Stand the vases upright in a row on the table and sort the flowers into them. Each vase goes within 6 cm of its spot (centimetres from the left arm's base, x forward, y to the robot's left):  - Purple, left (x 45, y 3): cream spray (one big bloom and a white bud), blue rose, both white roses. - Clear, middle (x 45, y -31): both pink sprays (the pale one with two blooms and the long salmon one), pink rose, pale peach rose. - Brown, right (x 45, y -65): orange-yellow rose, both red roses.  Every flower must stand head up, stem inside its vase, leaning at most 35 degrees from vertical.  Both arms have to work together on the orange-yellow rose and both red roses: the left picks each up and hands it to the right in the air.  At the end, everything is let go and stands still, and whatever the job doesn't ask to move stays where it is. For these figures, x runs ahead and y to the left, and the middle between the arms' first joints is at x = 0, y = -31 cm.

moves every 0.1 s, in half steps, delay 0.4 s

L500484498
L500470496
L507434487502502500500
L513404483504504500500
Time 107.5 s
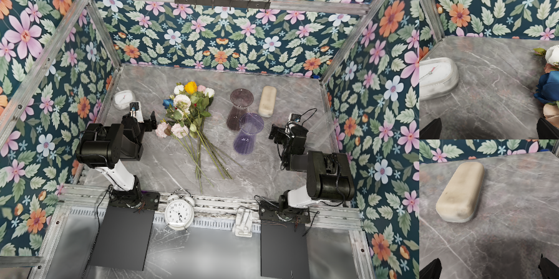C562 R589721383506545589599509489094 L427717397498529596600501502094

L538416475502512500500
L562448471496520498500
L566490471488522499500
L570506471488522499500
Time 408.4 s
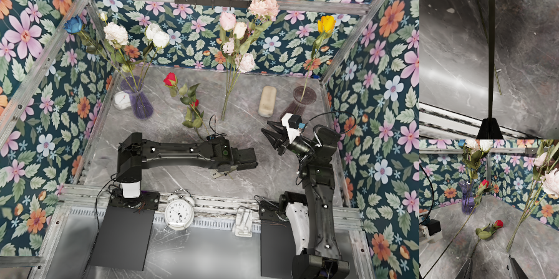C562 R549661350422509562562499579034 L516705325507594532594483531004

R468428534498514500500 L497476488533518488497
R468430532498514500500 L497474492533518488497
R468430532498514502500 L496474496535522487497
R468428534498514502500 L496474502537522487497
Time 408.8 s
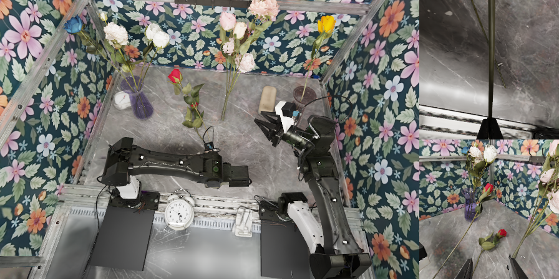C562 R542651353422510561562500579034 L513704320513589543596477518004

R476438530498512502500 L500474506533520488497
R483444521500512502500 L505472512537522487497
R489456517500510502500 L505470516539526487497
R495470512500508502500 L504470524545530487497
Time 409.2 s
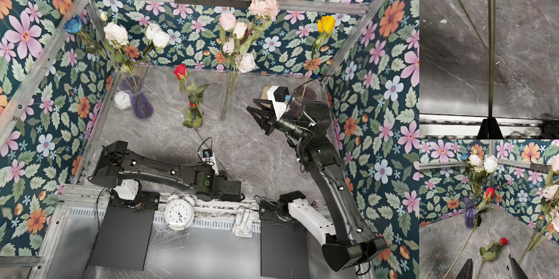C562 R534641358423512562563501578034 L511705317521582553596474503004

R501480510502506502500 L508466529547532487497
R504486506502506502500 L515462539547534485497
R502484504 L521458545549534484497
R502484502 L526454554549534482497
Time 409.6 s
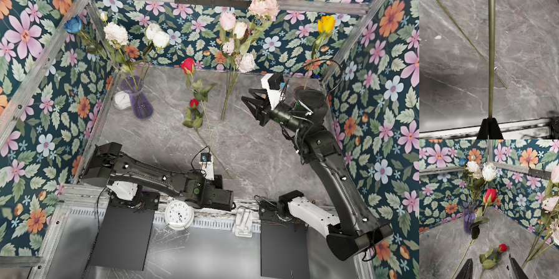C562 R530635360424512564564502577034 L508705317529573562595474486004

R502484502 L531450564549534482497
R502484500 L534444576549534480497
R502486500 L540436577549536480497
R500490500 L546430579547540479497
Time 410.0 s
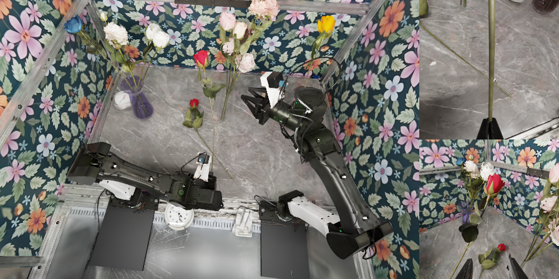C562 R530635361425513565565502576034 L506706322543560568590478462004

R500494500 L552426578546544477497
L552426550536538475497
L553420546536540475497
L556420552536542475497
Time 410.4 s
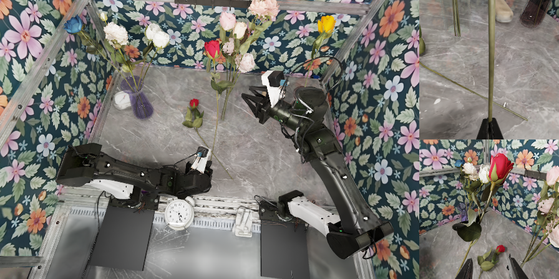C562 R531633361426512566566502575034 L506707336552546572584488447004

L544432555532536478497
L540432557535536479497
L544424557538540477497
L542420559538538477497
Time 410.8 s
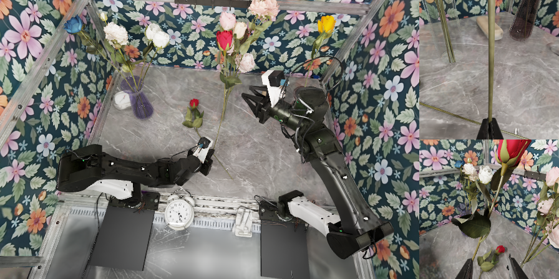C562 R531633361426512566566502575034 L508703347563535569576494435004

L542414557538538475497
L547402545538538473497
L547394541538534471497
L540398531534530473497
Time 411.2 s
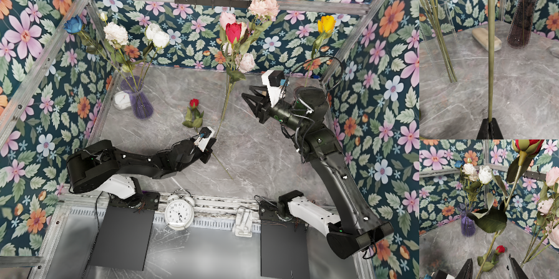C562 R531633361426512566566502575034 L509705361570530565568502426004

L536406525532526476497
L530414520528520476497
L525420518526518478497
L523422516524516478497
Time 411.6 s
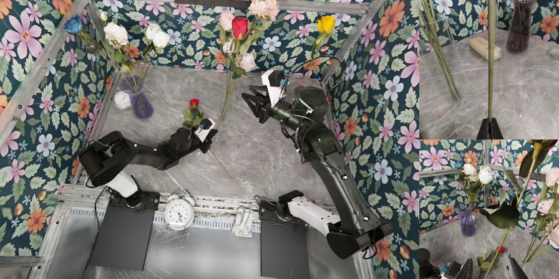C562 R531633361426511566566501575034 L512702368577524559560505420004

L522420521524514478497
L522422521525514480497
L520424521525512480497
L517426515525512480497
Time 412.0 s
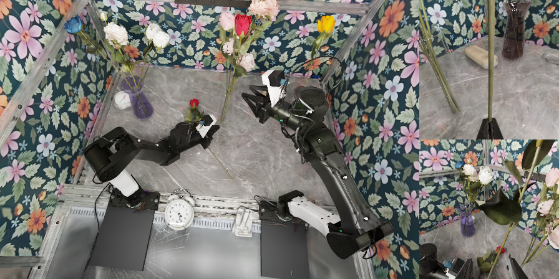C562 R531633361426511566566501575034 L513700370581520555555507417004

L517430511523510480497
L515430507521508480497
L515430507521508482497
L515430507519506483497
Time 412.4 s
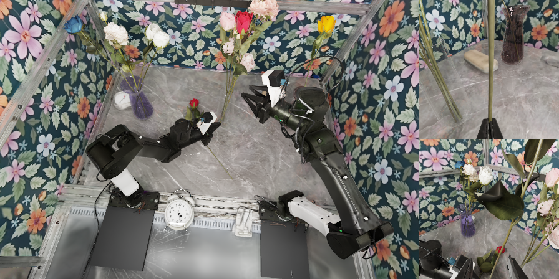C562 R531633361426511566566501575034 L514699373582518554553508416004

L513430507519506483497
L510438505517506483497
L504454502513504487497
L502468500509502491497
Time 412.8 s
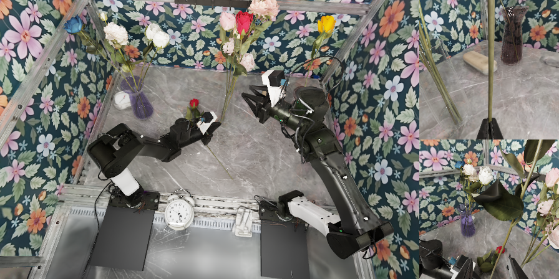C562 R531633361426511566566501575034 L515698373583517553552509415004

L502480500506500494497
L500488500
L500492500
hold
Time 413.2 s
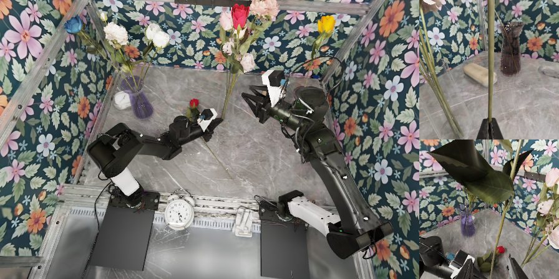C562 R531633361426511566566501575034 L516692374585508551550511414004

hold
hold
R493502509498500502500
R487502517498500506500
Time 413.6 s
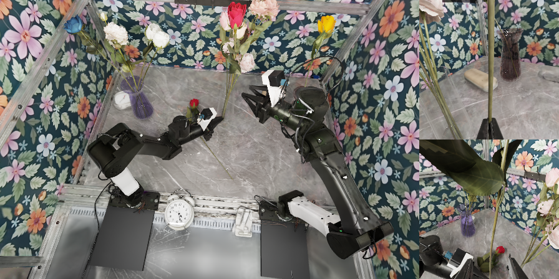C562 R531633361426511566566501575034 L516690374586506551551512415004

R473506536495502510500
R463506545495502514500
R467506540495502514500
R473502536497504510500
R476498530501504508500
R476498526500504506500
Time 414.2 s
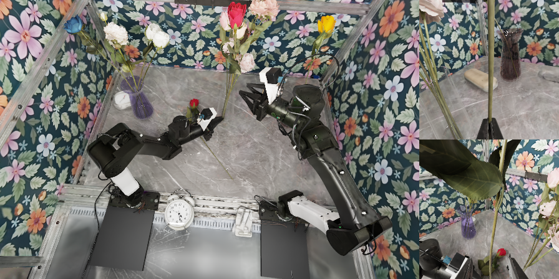C562 R527634365425510565566505575034 L516690374586506551551512415004

R480496524500504506500
R485490519502504506500
R489488513502502506500
R489490513
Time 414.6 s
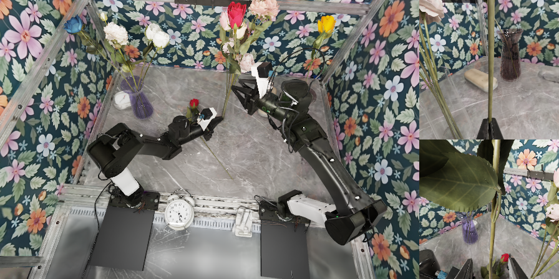C562 R522636371425509565566508575034 L516690374586506551551512415004

R487492511
R485496513
R487496511
R492496507
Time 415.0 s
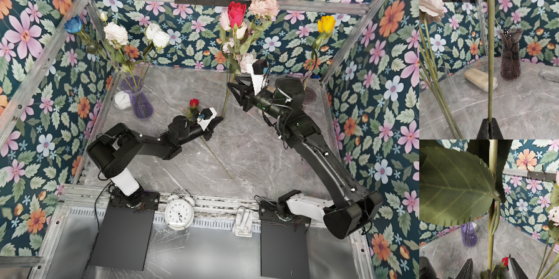C562 R520635373425508565566509575034 L516690374585506552551512415004

R498494502
R500494500
R500494500
R500494500
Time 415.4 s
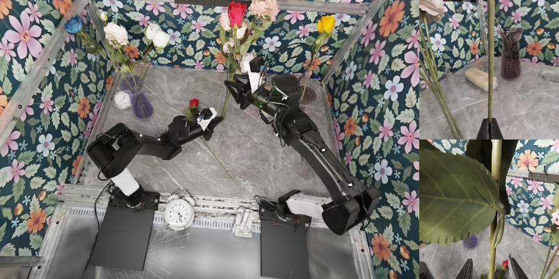C562 R518636375425508565566509575034 L516690374585506552551511415004

R500496500
hold
hold
hold
hold
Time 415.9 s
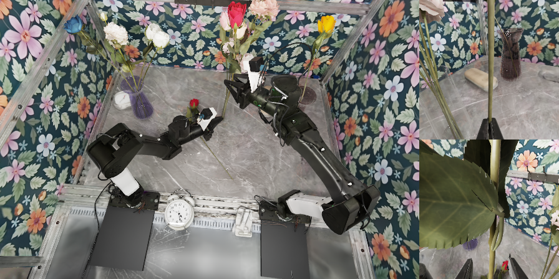C562 R518635375425507566566509574034 L516690374585506552551511415004

R500500498500500498466
R500500498500500498466
R500500500500500498487
hold
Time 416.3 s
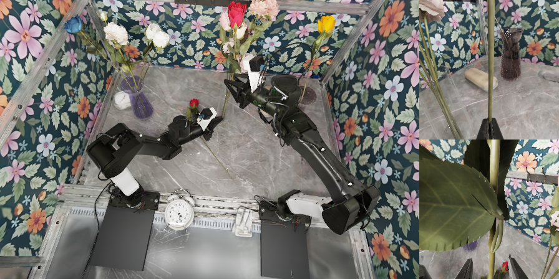C562 R518635375425507566566510574034 L516690374585506552551511415004

hold
hold
hold
hold
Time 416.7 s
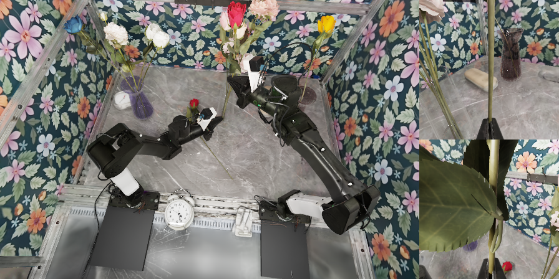C562 R518634375425507566566510574004 L516690374585506552551512415004

L500504500500500502527
R500504500 L500504500500500502527
R500504500 L500504498500502502519
R500506500 L500504500
R500504500 L500504498
L502504498
R514498503500506500498 L487504491
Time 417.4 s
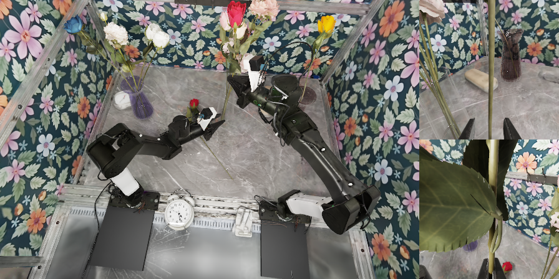C562 R518634375425507566566509574004 L516690374585506552551512415029

R528494504500510500498 L473502482
R555482508498520500498 L456504469496498500494
R577470508498528500498 L443512462492496503494
R585460508500530500498 L447518464490494503500
R589454506500532502498 L462526477482488505500
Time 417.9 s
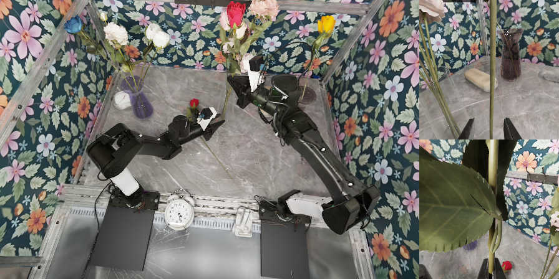C562 R518635375426508566567509574004 L515689373585506552551512415030

R591462505498532500498 L477536486476484506500
R595468509496534500498 L485544491471480508500
R597472509496534498498 L491552489467476508500
R595470507496534500498 L491554491463474509500
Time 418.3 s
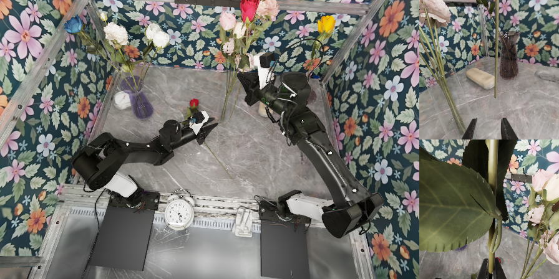C562 R530629377437508577577509563004 L508687368584506554553510416024

R595470505494534500498 L492552495463472509500
R595468505494534500498 L490548499463470509500
R595470505494534500498 L492540501464468507500
R593474507494534500498 L494532502466468506500
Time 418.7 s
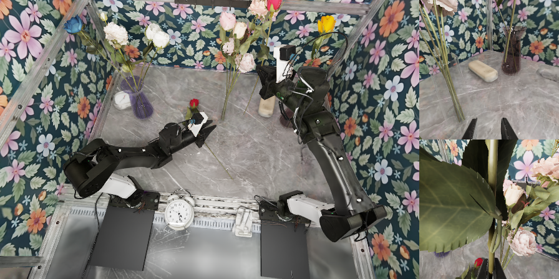C562 R545624380451510587587509548004 L508691365579515560560500420024

R593482511492534501498 L494530502468468506500
R591486515492534501498 L492532501468468506500
R591486517490534501498 L492532499468468506500
R591484515492534501498 L492536497466468506500
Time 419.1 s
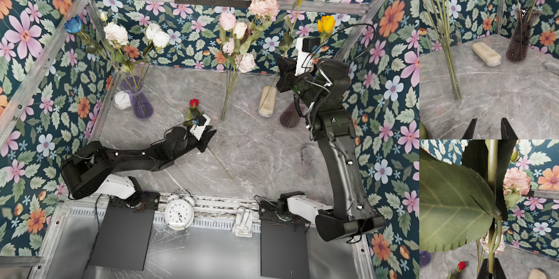C562 R558617380465509593593508535004 L508695363572527564568492427024

R593480513492534501498 L492536497467468508500
R593482511492534501498 L490542497467468508500
R593484513492534501498 L490550497465468511500
R593486513492534501498 L488556495465468513500
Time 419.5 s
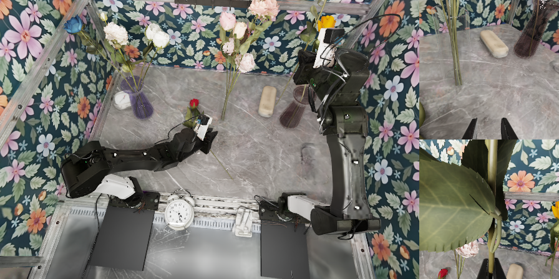C562 R573612383484511598598508515004 L509697362562538569578482440024

R589488514492532501498 L487554493465468515500
R584496528492530501498 L487554489463466515500
R581506542492528501498 L487556487459462515500
R559514538494520502498 L485552489469470514500
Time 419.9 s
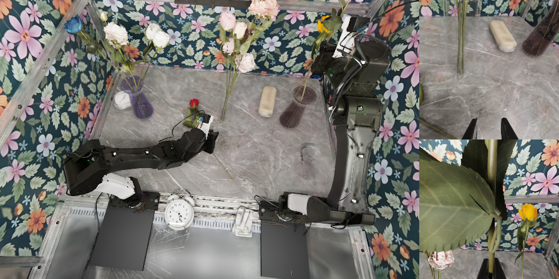C562 R586607385499512599600508500004 L510699362554547570584475452024

R544528549494512502498 L481554487467468516500
R528532558498508502498 L479558485463466517500
R522522551 L483548489469472516500
R522516549504504500498 L481552485467470516500
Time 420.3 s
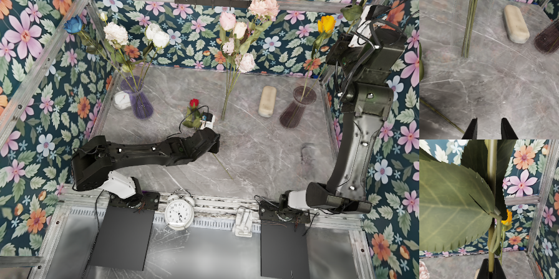C562 R598606391513516598599508486004 L511702360543561567590470470024

R517514541 L478558479461468519500
R512508529 L484560477455464519500
R510506521 L484564471451462518500
R509506515 L477566466449462520500
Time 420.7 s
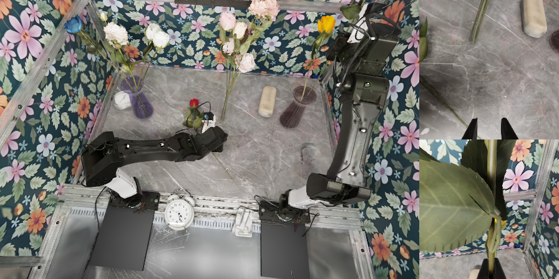C562 R600610398514518597598508484004 L512705359534570563594468484024

R509506511 L473568464447462520500
R509506511 L473566464447462520500
R509508511 L473566462445462520500
R507508510 L469566464445460522500
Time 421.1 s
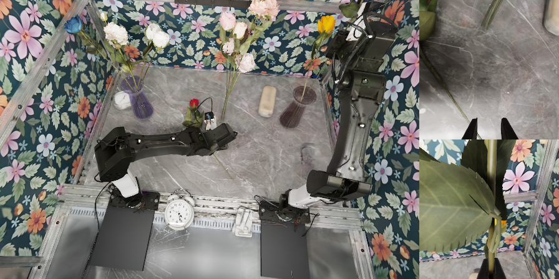C562 R601610400514517598598507484004 L514709358523582553595469506024

R507504508 L467564464443460522500
R506502504 L467564460444460524500
R504500500 L467560458444460524500
L467560460450466524500
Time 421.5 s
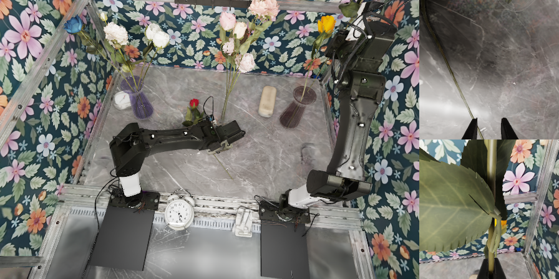C562 R601611401514516598599507484004 L516713355514592537593475527024

L461560463458472523500
L459556465465478521500
L464550469471482520500
L466546474477488518500
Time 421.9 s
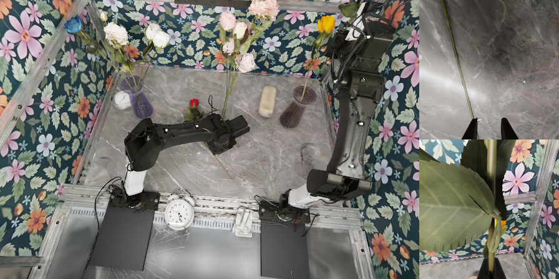C562 R601611402515516598598507484004 L518718353508598518587484547024

L466546478479490520500
L466546480483492519500
L467546482485494519500
L467542482485494517500
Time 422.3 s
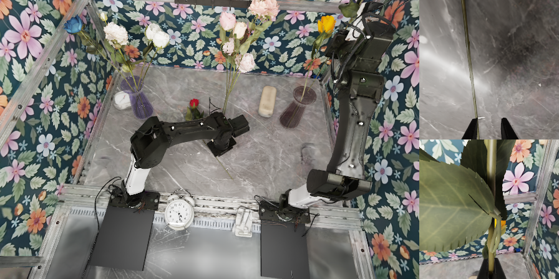C562 R602612402515516598598507484004 L517723351506600508583491555024

L467536484487496517500
L465536484487496519500
L463536483487496519500
L465536482487496519500
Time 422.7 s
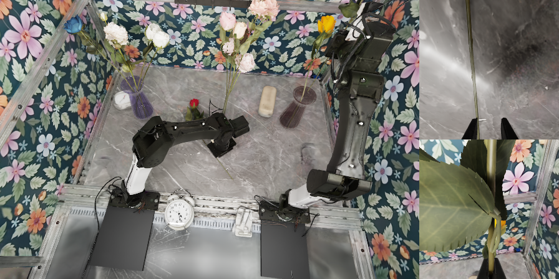C562 R602612402515516598598508484004 L517724351505600506582492556024

L463536485487496519500
L465532484489496519500
L469522486491496515500
L481510489495498508500
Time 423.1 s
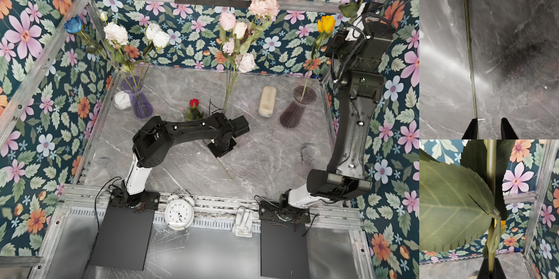C562 R602612402515516598598508484004 L517725351505600506582492557024

L489502493
L496500498
hold
hold
